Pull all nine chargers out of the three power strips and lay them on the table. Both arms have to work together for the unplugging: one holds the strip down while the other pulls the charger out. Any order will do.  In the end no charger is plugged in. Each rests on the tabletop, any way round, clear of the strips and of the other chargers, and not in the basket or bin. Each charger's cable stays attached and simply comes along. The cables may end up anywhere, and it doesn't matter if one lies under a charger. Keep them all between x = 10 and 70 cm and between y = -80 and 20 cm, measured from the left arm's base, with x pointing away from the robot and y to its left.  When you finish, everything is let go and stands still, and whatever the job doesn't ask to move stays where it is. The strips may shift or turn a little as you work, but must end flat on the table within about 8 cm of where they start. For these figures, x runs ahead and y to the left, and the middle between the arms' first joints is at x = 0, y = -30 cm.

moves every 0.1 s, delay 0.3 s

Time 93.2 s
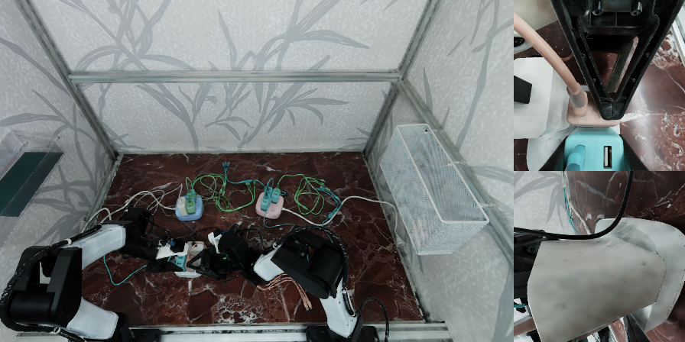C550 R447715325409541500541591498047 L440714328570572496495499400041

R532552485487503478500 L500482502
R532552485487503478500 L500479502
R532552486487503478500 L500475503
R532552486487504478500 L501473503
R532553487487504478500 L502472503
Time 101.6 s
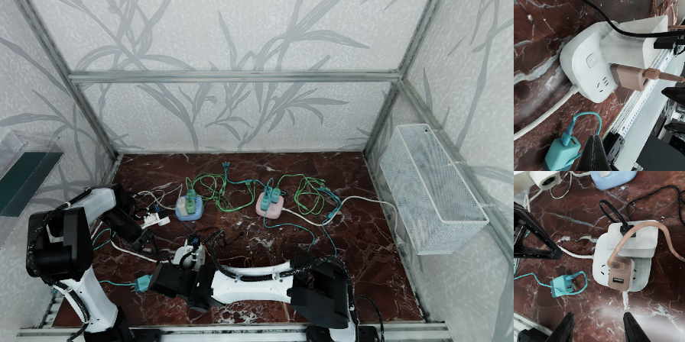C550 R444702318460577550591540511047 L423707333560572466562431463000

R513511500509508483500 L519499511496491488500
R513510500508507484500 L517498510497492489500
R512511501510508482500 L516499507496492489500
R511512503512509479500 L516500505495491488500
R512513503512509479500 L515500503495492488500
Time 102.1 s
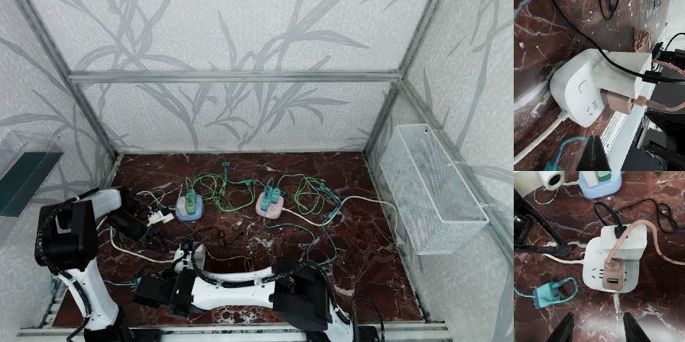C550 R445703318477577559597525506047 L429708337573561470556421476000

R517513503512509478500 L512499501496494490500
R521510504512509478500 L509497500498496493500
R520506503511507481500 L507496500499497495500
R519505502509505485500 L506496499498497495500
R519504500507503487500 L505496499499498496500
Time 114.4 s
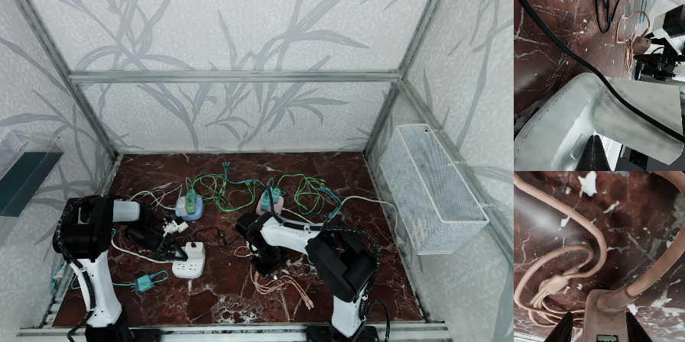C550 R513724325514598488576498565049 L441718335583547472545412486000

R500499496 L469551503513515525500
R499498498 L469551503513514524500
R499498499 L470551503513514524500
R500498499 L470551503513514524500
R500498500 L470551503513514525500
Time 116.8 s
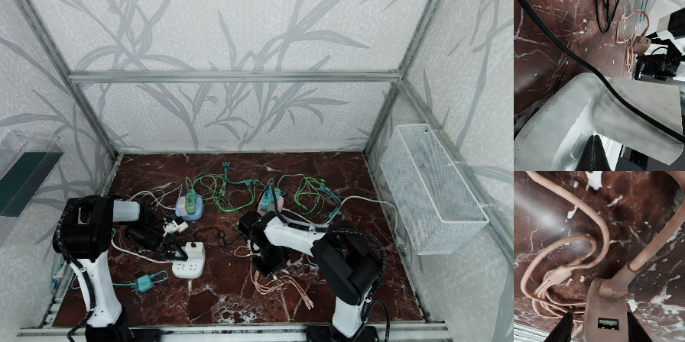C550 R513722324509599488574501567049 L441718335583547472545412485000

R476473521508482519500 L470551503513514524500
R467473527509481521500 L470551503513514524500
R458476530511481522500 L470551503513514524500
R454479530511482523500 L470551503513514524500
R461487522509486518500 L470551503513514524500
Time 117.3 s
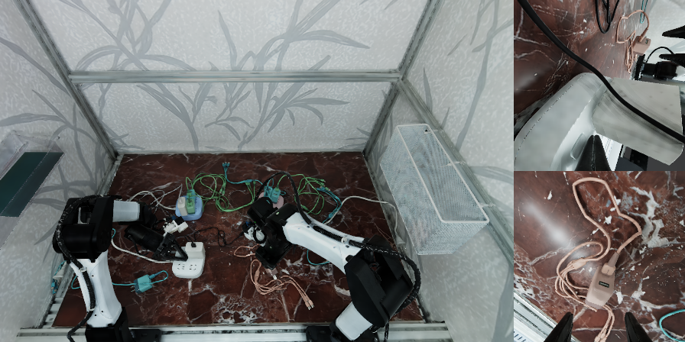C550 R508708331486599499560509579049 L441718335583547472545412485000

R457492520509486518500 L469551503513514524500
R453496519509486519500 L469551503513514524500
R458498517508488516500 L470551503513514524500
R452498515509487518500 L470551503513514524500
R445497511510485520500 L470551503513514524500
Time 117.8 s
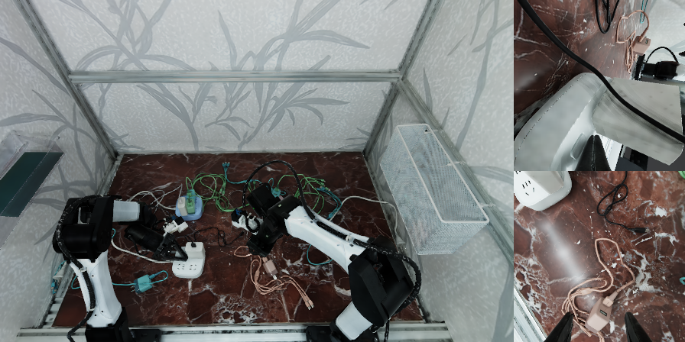C550 R498702337468595504546512588049 L441718335583547472545412485000

R450498508509487518500 L470551503513514524500
R449501504509486519500 L470551503513514524500
R451503500509487519500 L470551503513514524500
R455506498508488517500 L470551503513514524500
R458508495508488516500 L469551503513514524500
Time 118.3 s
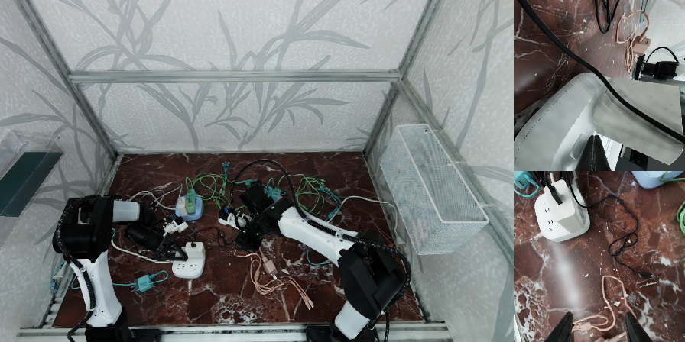C550 R483700341450586507532511594049 L441718335583547472545412485000

R462505496508489516500 L469551503513514524500
R466504496507490515500 L470551503513514524500
R469504496506491513500 L470551503513514524500
R472504497506492512500 L469551503513514524500
R476504497505493510500 L469551503513514524500
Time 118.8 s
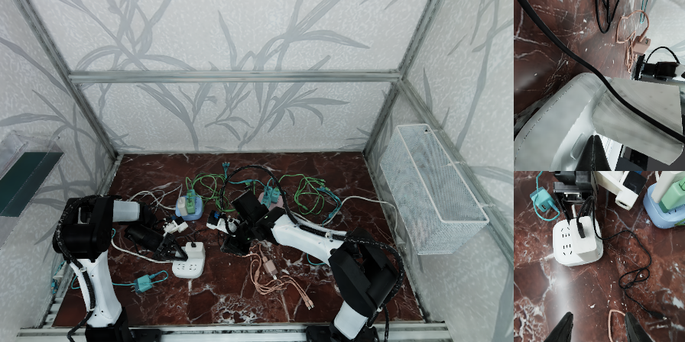C550 R473702340438578507521508597049 L441718335583548472545412485000

R478505496505492510500 L470551503513514524500
R479505496505492511500 L470551503513514524500
R479507495505491511500 L470551503513514524500
R481507495505492510500 L469551503513514524500
R483504496504493509500 L469551503513514524500
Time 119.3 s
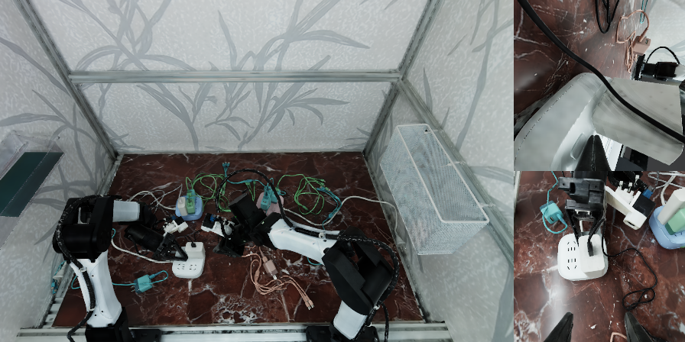C550 R467703339430571507514505599049 L441718335583548472545412485000

R486502496504494507500 L470551503513514524500
R487501497503495506500 L470551503513514524500
R489503496502496505500 L470551503513514524500
R490504496502496504500 L470551503513514524500
R492504496501496503500 L470551503513514524500
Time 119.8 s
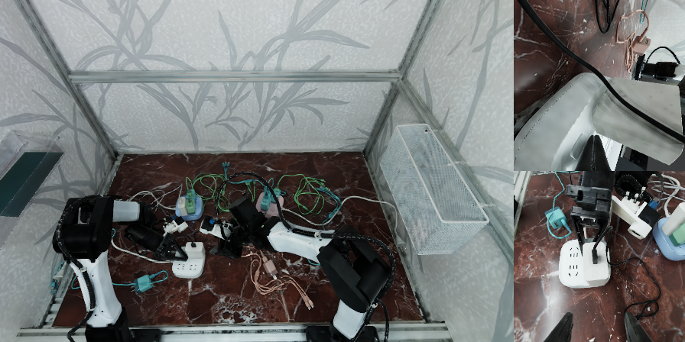C550 R465703339426567506511503599049 L441718335583548472545412485000

R494501499502498503500 L470551503513514524500
R495497501502499503500 L470551503513514524500
R497497501 L470551503513514524500
R498498501 L469551503513514524500
L470551503513514524500
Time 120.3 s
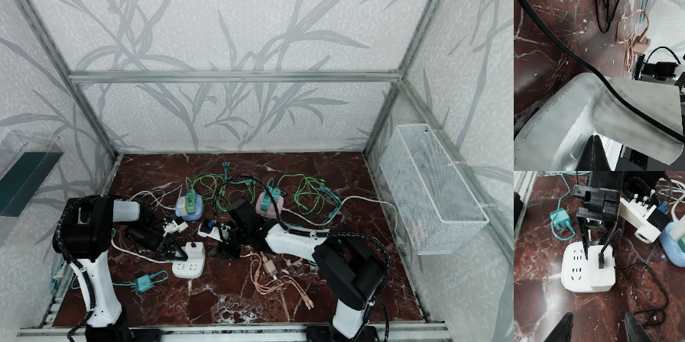C550 R462705338424565504507502600049 L441718335583548472545412485000

L470551503513514524500
L469551503513514524500
L469551503513514524500
R498503500 L470551503513514524500
R494506501 L470551503513514524500
R485512502500499499500 L470551503513514524500
R476516504 L470551503513514524500
R469516507 L470551503513514524500
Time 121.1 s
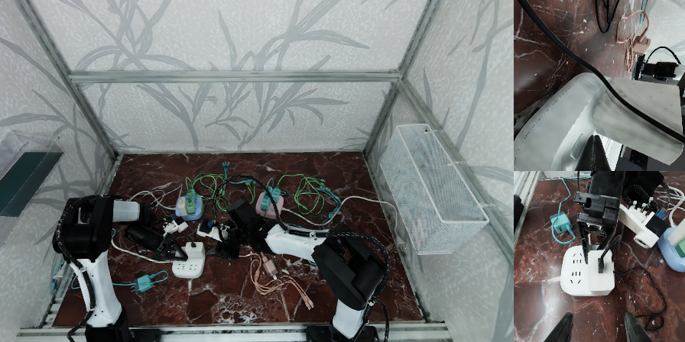C550 R462705338423564504506502600049 L441718335583548472545412485000

R465511511503501502500 L470551503513514524500
R471504513503502503500 L469551503513514524500
R477500513503503503500 L469551503513514524500
R487495512503503503500 L470551503513514524500
R491492512503504502500 L470551503513514524500
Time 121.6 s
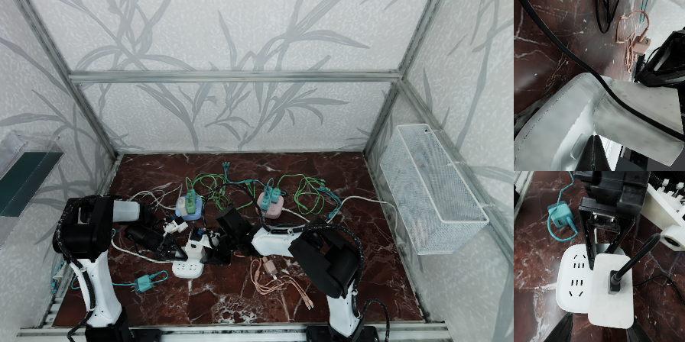C550 R452716336425566498502504600050 L441718335583548472545412485000

R494491510503504502467 L470551503513514524500
R494491510502503502467 L470551503513514524500
R495492508502503501481 L470551503513514524500
R494492505500501502487 L470552503513514524500
R495492505501501502487 L469551503513514524500
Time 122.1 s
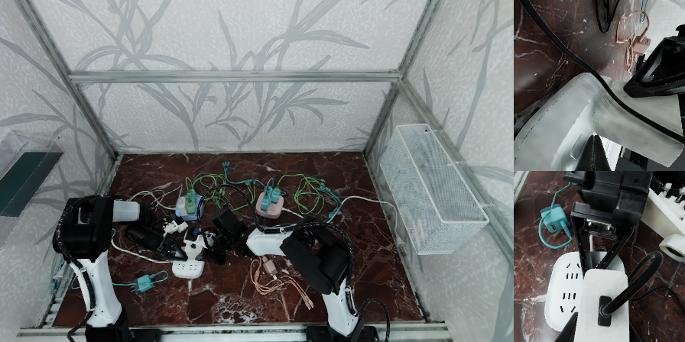C550 R450716338424566501503502600031 L441718335583548471545412485000

R495492505501501502487 L469551503513514524500
R495493504 L470551503513514524500
R495493504 L470551503513514524500
R495491504502500502490 L469551503513514524500
R495489504502500502490 L469551503513514524500
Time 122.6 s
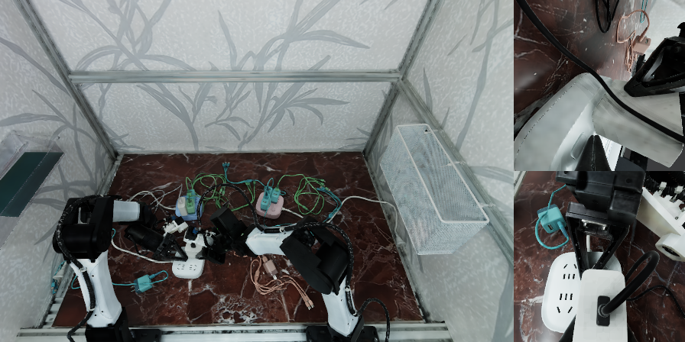C550 R450716338425566501504504600031 L441718335583548471545412485000

R495487504503500503490 L470551503513514524500
R496485504503500503490 L469551503513514524500
R496484504503500503490 L469551503513514524500
R496482504503500503490 L470551503513514524500
R496479504503500504490 L470551503513514524500
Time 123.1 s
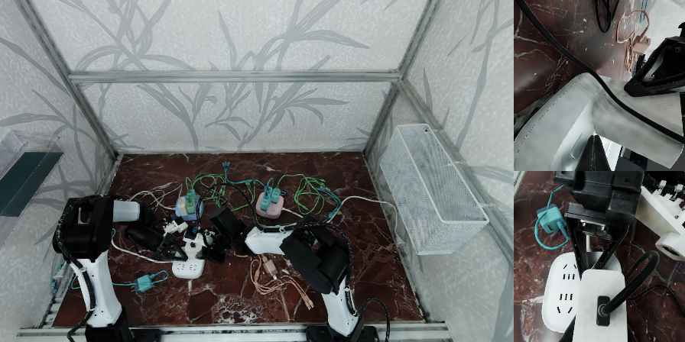C550 R450716338426567500505504600031 L441718335583548471545412485000

R496477504503500504490 L469551503513514524500
R496474504503500504490 L470551503513514524500
R496471504503500504490 L470551503513514524500
R496466504503500505490 L470551503513514524500
R496461504503500505490 L469551503513514524500
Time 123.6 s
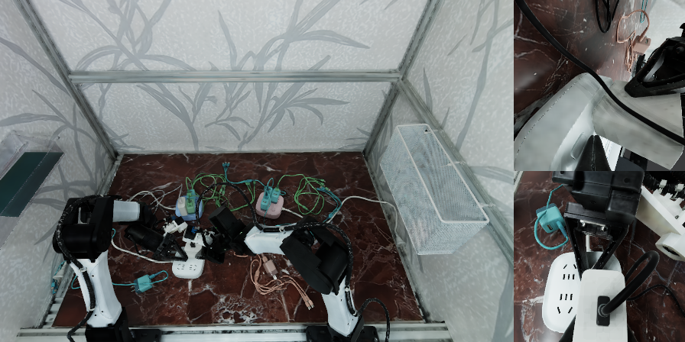C550 R450716338427568501505504600031 L441718335583548471545412485000

R496457504503499506490 L469551503513514524500
R496452504504499507490 L469551503513514524500
R496452504504499508490 L469551504513514524500
R496453504505499509490 L470551504513514524500
R496454505505499509490 L469552503513514524500
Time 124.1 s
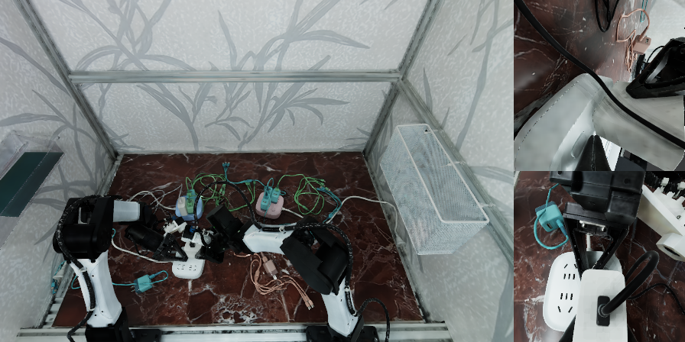C550 R450716337429571500505506600031 L442718335583548471545412485000

R496454505505499509490 L469551504513514524500
R496454505506499510490 L469551504513514524500
R496454505506499510490 L469551504513514524500
R496460504505499509490 L469551504513514524500
R499485502502500504490 L469551504513514524500
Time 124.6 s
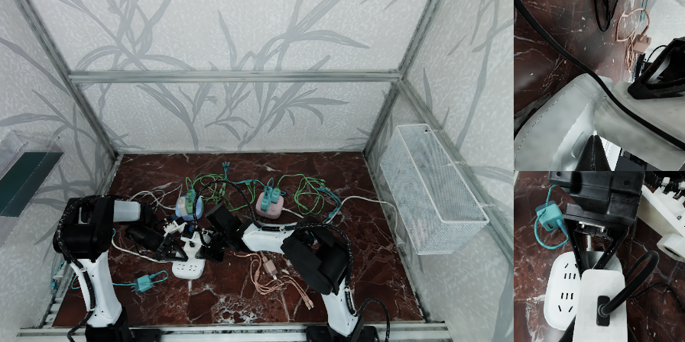C550 R450714338429571500506506600031 L442718335583548471545412485000

R505513497498500497490 L469551504513514524500
R508526496496501494490 L469551504513514524500
R509526496496501493490 L469551504513514524500
R508524497496501494490 L469551504513514524500
R506519498497501495490 L469551504513514524500
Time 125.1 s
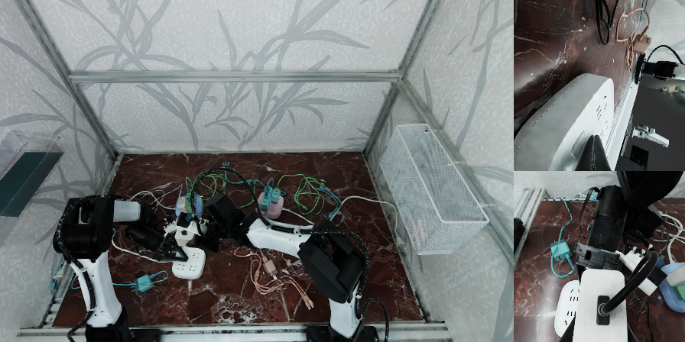C550 R446697339420560504503498600030 L442718335583548471545412485000

R504513499498501496490 L469551504513514524500
R502506500 L469551504513514524500
L469551504513514524500
L469551504513514524500
L469551504513514524500
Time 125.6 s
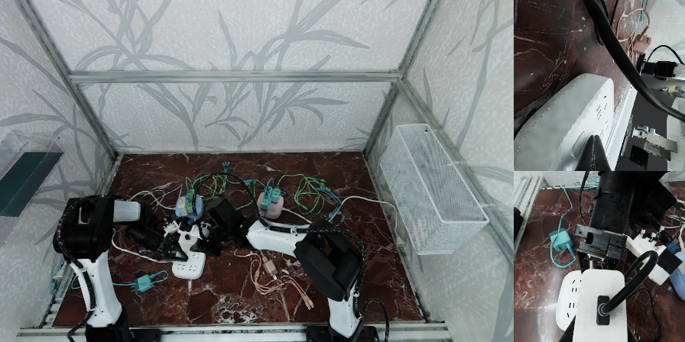C550 R448703338423564502504502600030 L442718335583548471545412485000

L469551504513514524500
L469551504513514524500
L469551504513514524500
L469551504513514524500
R502498500498502497490 L468551504513514524500
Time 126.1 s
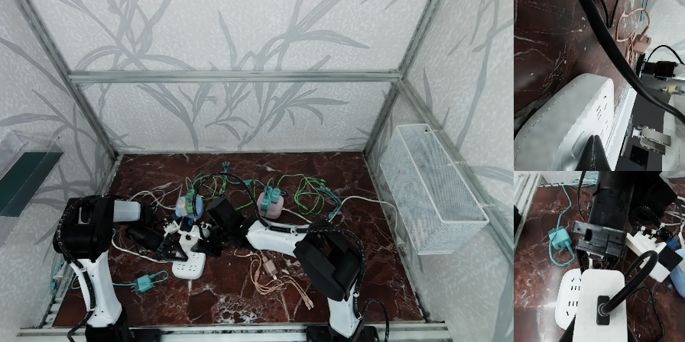C550 R449703338424565502504502600030 L442718335583548471545412485000

R505497500497505494490 L468551504513513524500
R513496498494510489490 L469551504513514524500
R518493497493513486490 L469551504513514524500
R523492492492515483490 L469551504513514524500
R526489487492515482490 L469551504513514524500
R527487483492516482490 L469551504513514524500
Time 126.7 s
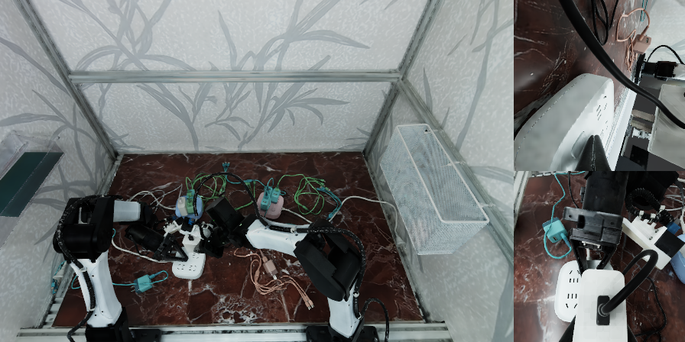C550 R453707339432573504513506599030 L442718335583548471545412485000

R528488482492516482490 L469551504513514524500
R528491482492517482490 L469551504513514524500
R529494482492517481490 L469551504513514524500
R529496481492517481490 L469551504513514524500
R529497481492517481490 L469551504513514524500
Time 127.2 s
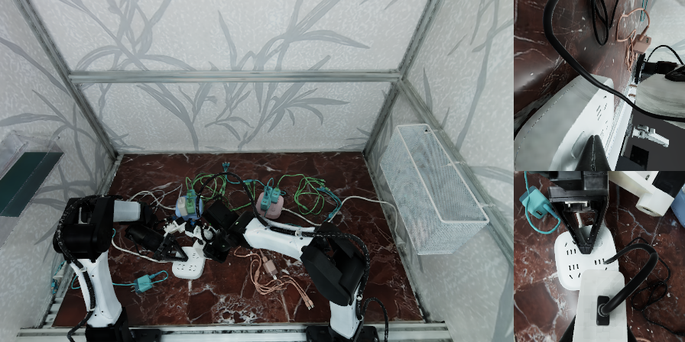C550 R462708334453588505533512594030 L442718335583548471545412485000

R529500480492517480490 L469551504513514524500
R530504479491517479490 L469551504513514524500
R530509479490517478490 L474542503511511520500
R531515479489517477490 L479533503509509516500
R531519479489517476490 L484524502506507512500
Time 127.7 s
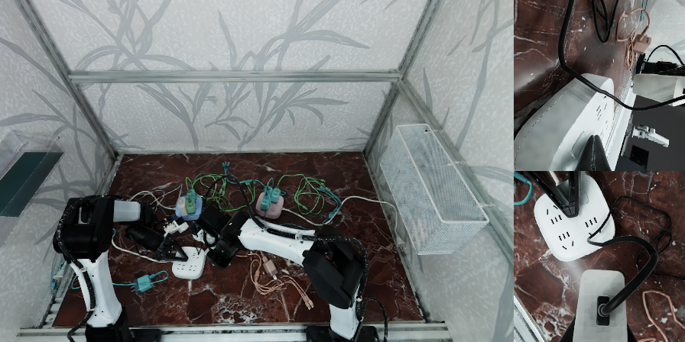C550 R471709328474597504553511584030 L442718335583548471545412485000

R529519479489516476490 L489516501505505509500
R523512483492512482490 L490515501504505508500
R519510485494509485490 L493510501503503506500
R517508487495506488490 L495505502502502504500
R514508488496505489490 L497501501501501502500
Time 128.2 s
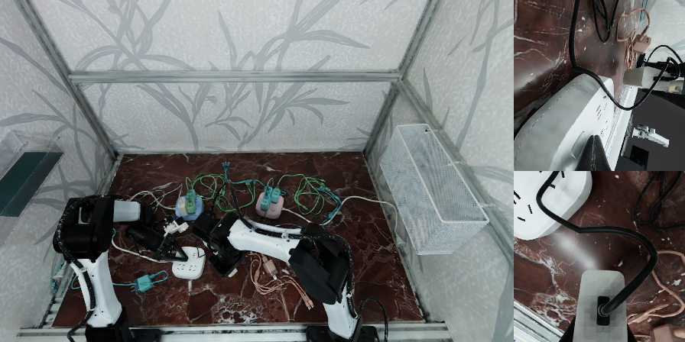C550 R479716323497600495570505571030 L442718335583548471545412485000

R513508489496504490490 L498499501501501501500
R511504490497502492490 L498499501
R510503491498501494490 L497496501
R509504492498500494490 L497493502
R509505492498499494490 L496492502
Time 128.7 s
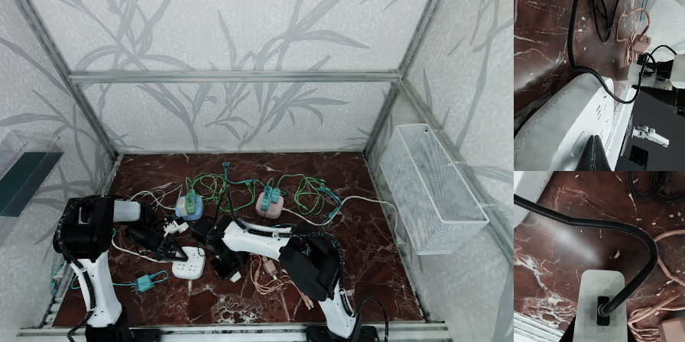C550 R481719322504600492575503566030 L442718335583548471545412485000

R510505491498499494526 L495490502
R510505491498499494526 L495488503
R510505491498499494519 L495488503
R510505491498499494500 L496489503503501501500
R510504491497499494500 L496491503503501501500
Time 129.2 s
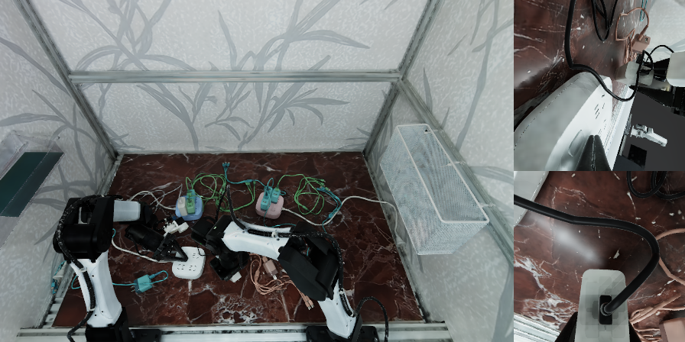C550 R481720322504600491576503565055 L442718334583547470545412487000

R510504491497499494500 L496492503503501501500
R509503494498499495500 L496493503503501501500
R507501496499500497500 L496493503503501501500
R505500498 L496494503503501501500
R503500499 L497496502
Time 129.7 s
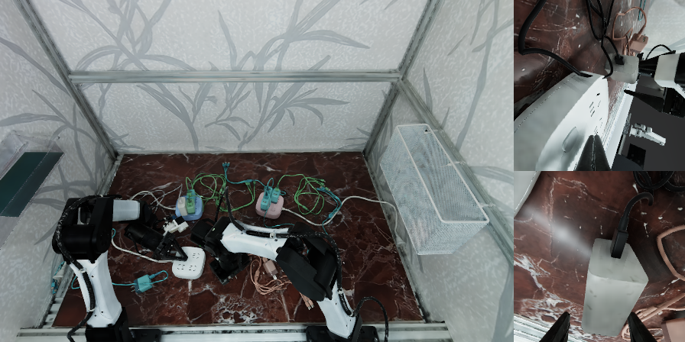C550 R482721320507599490576501566055 L442716334583547470545412486000

L498499500
hold
hold
hold
hold
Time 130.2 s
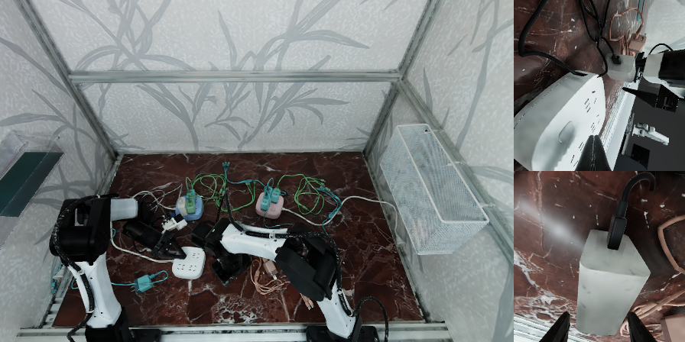C550 R483721319509599489576500566055 L441715335582549470546413484000

R499492501499502505500 L498498501504501500500
R498486501497504509500 L496495503508503500500
R495471506496507514500 L492490507514505500500
R489456512495510520500 L489487511517506499500
R488455514496509520500 L489488511516506499500
R484456519495509520500 L489489513516507499500
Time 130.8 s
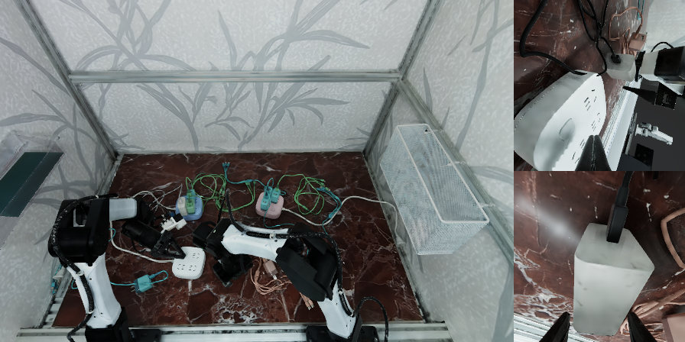C550 R484720318507599487577503564055 L440713335581551471546414478000

R480458524495508520500 L489490514516508500500
R478460526495507520500 L489490515516507500500
R478465532494507521500 L488490517516507500500
R477471535494507521500 L488490518517507499500
R477477535494506520500 L489491518516507499500
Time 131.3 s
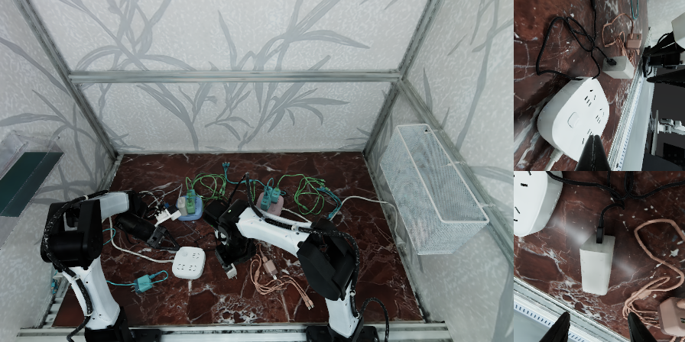C550 R482708325488598483582520554055 L435709341580555476543420459000

R476485537493505519491 L489493519516508499540
R474489539494505520491 L489494518516508499540
R473490540495505521495 L490496518515508499540
R473491542495505522500 L490499519515507499527
R471491545496506523500 L490500520515507499520
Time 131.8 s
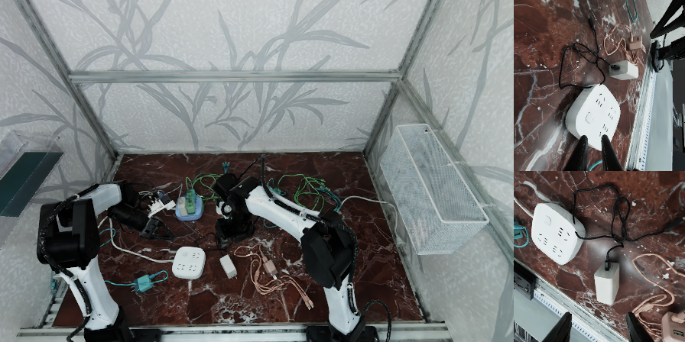C550 R475700340465591479582540540047 L430704349578560484539433437039

R471491545497506523500 L490502520514507499507
R471492545497507523500 L490502521514507499500
R470492547497507524500 L490503522514508499500
R470491546498507524500 L491503521514507499500
R471492547498507524500 L491503522514507499500
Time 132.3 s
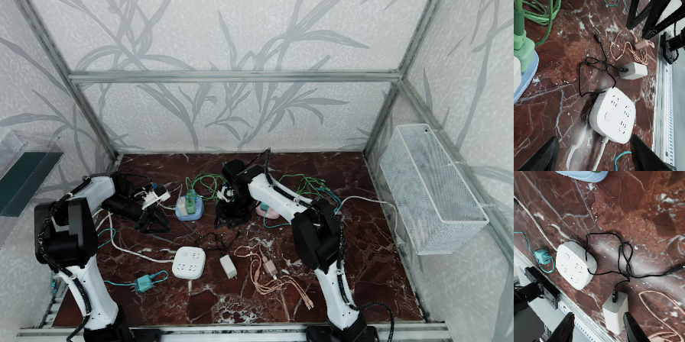C550 R469702354448582477577557527047 L426701356577563491533448421066

R471492548498507525500 L490503522515507499500
R471491547498507524500 L491503523515507499500
R471491546498507524500 L491504524515507499500
R473490542499507524500 L493505523514507498500
R475488538500506523500 L494505521512506498500
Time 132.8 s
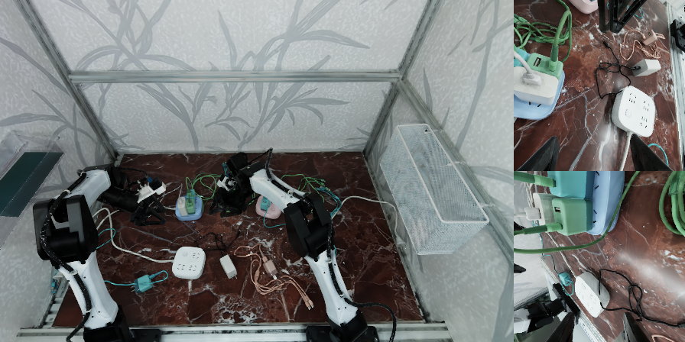C550 R461706370430568479567573514047 L421699364577564497526465410066

R478486533501504521500 L496506518510505498500
R481485527502503519500 L497505517510504498500
R483484522503503517500 L498505518510504497500
R486483518504502515500 L499506518510504497500
R489485515504501514500 L499507518510503497500
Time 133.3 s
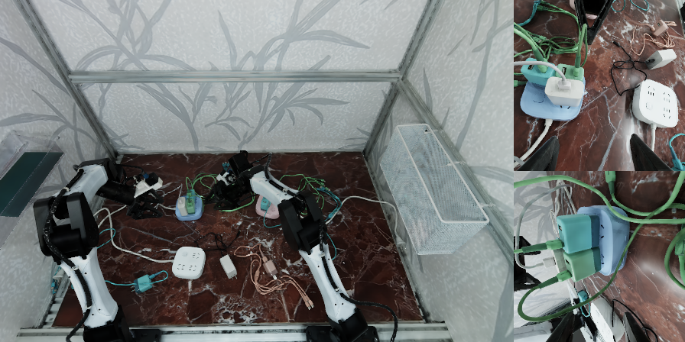C550 R455709379419556482557582503047 L418698370576565501519479404066

R491488513503501513500 L500506517509503496500
R492490511503500511500 L501505516508502496500
R494491509503499510500 L503507517510502496500
R495490508504498508500 L505508516512503495500
R497491507504498507500 L506508514510502495500
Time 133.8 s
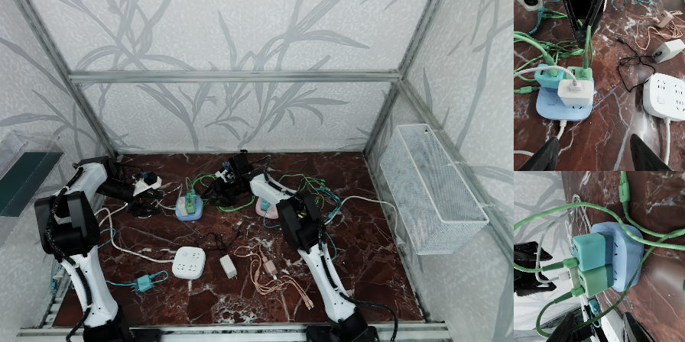C550 R451708383413548487548587498047 L417698374576565504514490401066

R498493506504498507500 L506508510507502495500
R498493507504498507500 L506507508504501495500
R498494506504498506500 L507506507503500495500
R499497504503499504500 L507506506502500495500
R500497503502499502500 L507506506501499495500
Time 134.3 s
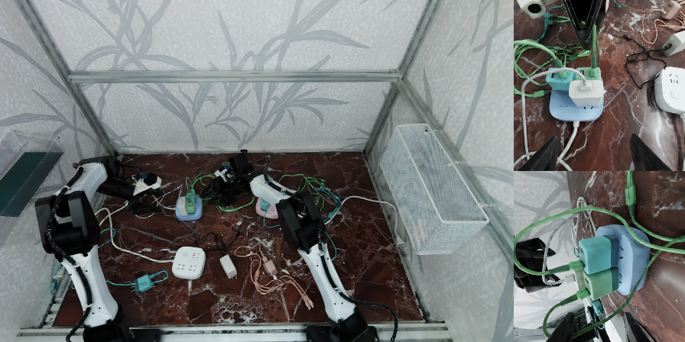C550 R450706384411544487545589500047 L416699377576565507510499401066

R499497501 L505506504500499496500
L504505503499499497500
L502504501
hold
hold
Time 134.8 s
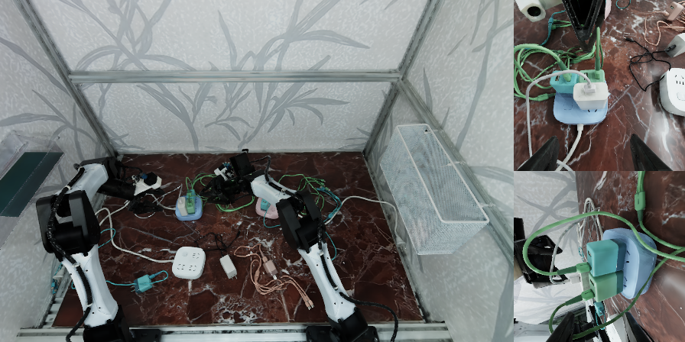C550 R450706385410541486541591501047 L417700378578562509511501401066

hold
hold
hold
hold
hold
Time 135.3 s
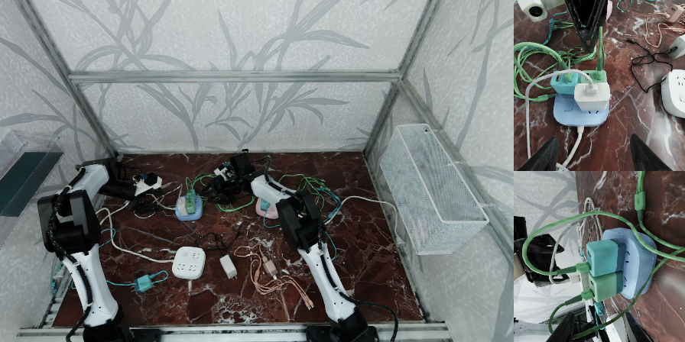C550 R450706385410541486541591502047 L417701378578561510512501401066

hold
hold
hold
hold
hold
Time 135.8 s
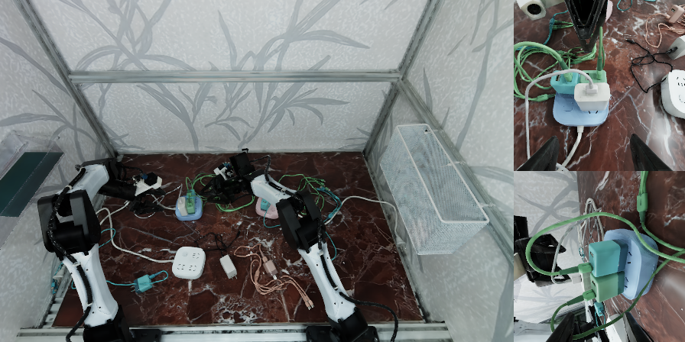C550 R450706385410541486541591502047 L418701378578561509512500401066

R497502500 L503501500500501500500
R494503500 L505503501
R485509500 L512509504500502500500
R477514500 L518514506500503500500
R471519498 L524520509501503500500
R469522495 L526523510
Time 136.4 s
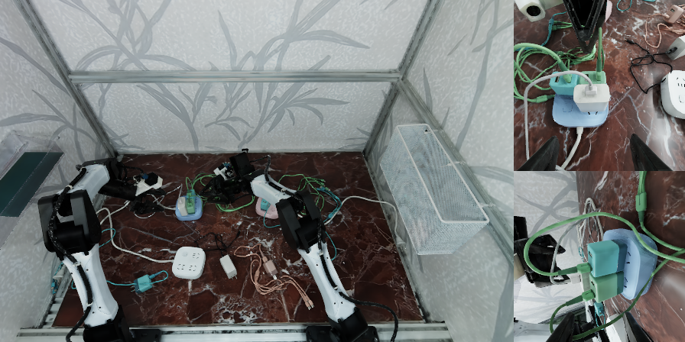C550 R449706386410541486541591502047 L419701378579561508511500401066

R476518497 L525522510502501500500
R484512500 L523520512
R492509504502503501500 L516515512503500500500
R494514503502503500500 L511511511503499500500
R495514501 L505506509503499500500
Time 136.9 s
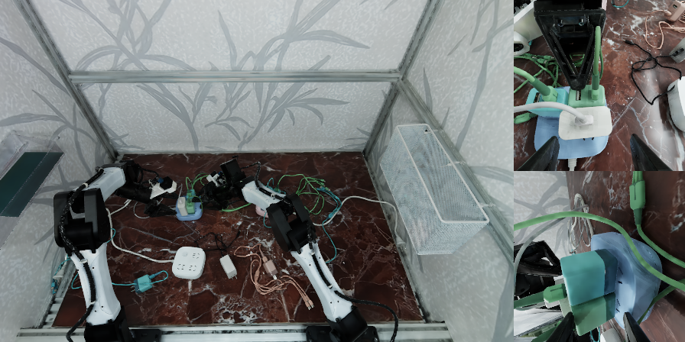C550 R441715384410542485542591502047 L429709379579562503506498400066

R496513499 L501503507503499500500
R497513497 L500501506502499499465
R498513497 L500501505502499499465
R498513497498502498500 L500501505502499499481
R498513496498501498500 L500501504502500500487
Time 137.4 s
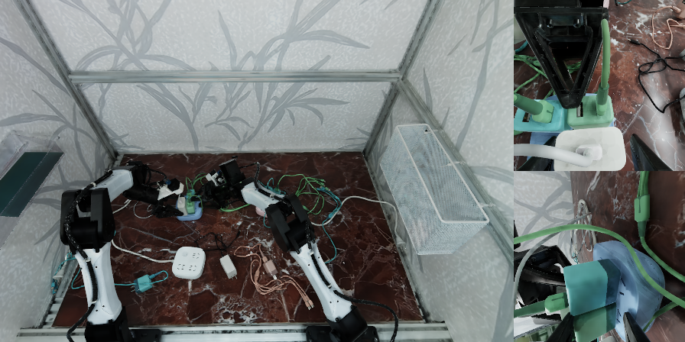C550 R440715386410541487540591504047 L432712380578562504506498400051

R498513496498501498500 L500501503502500500487
R499513496498501498500 L500501503502500500487
R499512496497501497500 L500501503
R500512496497501497500 L500501503
R505523493493502492500 L500499503
